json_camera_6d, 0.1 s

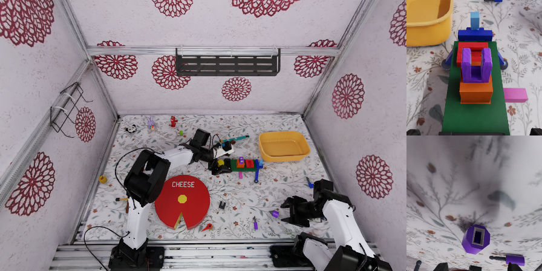R 329 317 817, -45 41 80, -17 84 -52, 46. L 114 123 923, 87 32 38, 0 77 -64, 84. Camera 885, 0 -64 -77
{"right": {"position": [0.329, 0.317, 0.817], "rotation": [0.879, 0.365, 0.305, -0.167, 0.837, -0.521], "gripper": 0.046}, "left": {"position": [0.114, 0.123, 0.923], "rotation": [0.494, -0.560, -0.665, 0.003, 0.766, -0.643], "gripper": 0.084}}

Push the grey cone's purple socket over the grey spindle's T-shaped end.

{"right": {"position": [0.329, 0.312, 0.817], "rotation": [0.882, -0.022, 0.471, 0.219, 0.903, -0.368], "gripper": 0.047}, "left": {"position": [0.113, 0.104, 0.896], "rotation": [0.487, -0.552, -0.677, 0.004, 0.777, -0.630], "gripper": 0.085}}
